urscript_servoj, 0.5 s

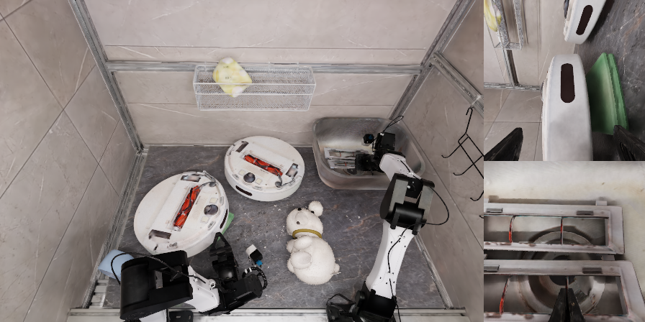R joints -19 133 107 -28 -8 -11, 562 -475 72, 58 -5 -81, -10 -100 -1, 3. L joints -77 96 21 25 -84 32, 213 116 106, 98 16 -8, -6 -16 -99, 93. Camera -131 74 926, 65 -3 -76, -4 -100 1
servoj([-0.3355, 2.3238, 1.8605, -0.4935, -0.1421, -0.1960]) # right
rq_move(248) # right
servoj([-1.3411, 1.6739, 0.3650, 0.4357, -1.4667, 0.5565]) # left
rq_move(3) # left

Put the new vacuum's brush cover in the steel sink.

servoj([-0.3368, 2.3245, 1.8579, -0.5009, -0.1425, -0.2046]) # right
rq_move(179) # right
servoj([-1.3411, 1.6739, 0.3650, 0.4357, -1.4657, 0.5565]) # left
rq_move(0) # left
